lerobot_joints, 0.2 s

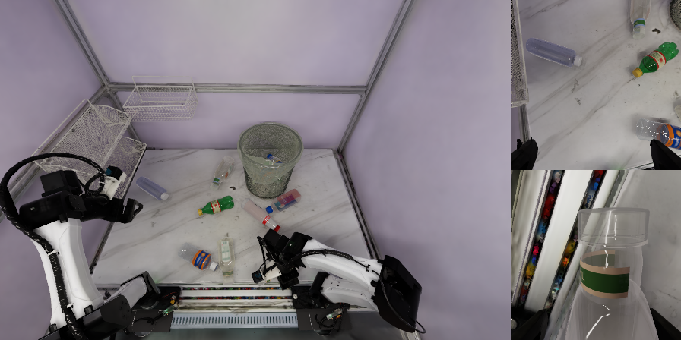R joints 53 63 33 -54 -9 -59, 72 -155 37, -8 14 -99, 92 40 -2, 82. L joints 28 62 85 -84 24 36, 215 344 294, 57 -14 -81, -24 -97 0, 93. Camera -122 -56 880, 63 -2 -77, -1 -100 2
{"right_j1.pos": 53.2, "right_j2.pos": 63.5, "right_j3.pos": 33.4, "right_j4.pos": -54.5, "right_j5.pos": -8.5, "right_j6.pos": -59.1, "right_grip.pos": 89, "left_j1.pos": 28.5, "left_j2.pos": 61.8, "left_j3.pos": 84.8, "left_j4.pos": -84.0, "left_j5.pos": 23.9, "left_j6.pos": 35.8, "left_grip.pos": 100}

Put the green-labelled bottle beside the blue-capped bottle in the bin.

{"right_j1.pos": 53.1, "right_j2.pos": 64.3, "right_j3.pos": 33.3, "right_j4.pos": -52.4, "right_j5.pos": -8.3, "right_j6.pos": -59.1, "right_grip.pos": 77, "left_j1.pos": 28.5, "left_j2.pos": 61.8, "left_j3.pos": 84.8, "left_j4.pos": -84.0, "left_j5.pos": 23.9, "left_j6.pos": 35.8, "left_grip.pos": 100}
